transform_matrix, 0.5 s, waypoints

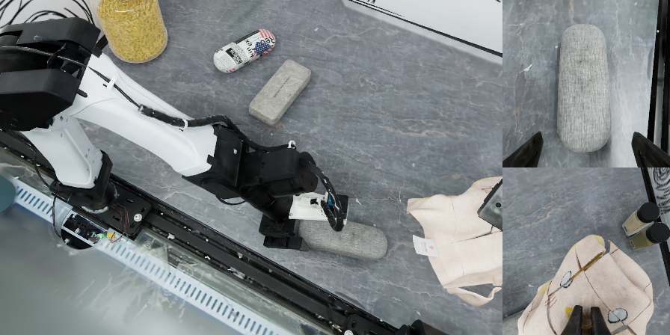R 232 -313 217, 55 -8 -83, -14 -99 0, 9. L 130 -73 53, 14 -61 -78, -97 -23 1, 85. Camera -91 -71 713, 38 19 -91, 47 -88 1
right matrix: 0.822 -0.142 0.551 0.232 -0.119 -0.990 -0.076 -0.313 0.557 -0.003 -0.831 0.217; gripper: 0.009
left matrix: 0.185 -0.973 0.139 0.130 -0.759 -0.232 -0.609 -0.073 0.625 0.007 -0.781 0.053; gripper: 0.085

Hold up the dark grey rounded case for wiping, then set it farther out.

right matrix: 0.823 -0.141 0.551 0.232 -0.119 -0.990 -0.075 -0.313 0.556 -0.004 -0.831 0.217; gripper: 0.000
left matrix: 0.170 -0.972 0.162 0.138 -0.710 -0.235 -0.663 -0.095 0.683 -0.002 -0.731 0.036; gripper: 0.086
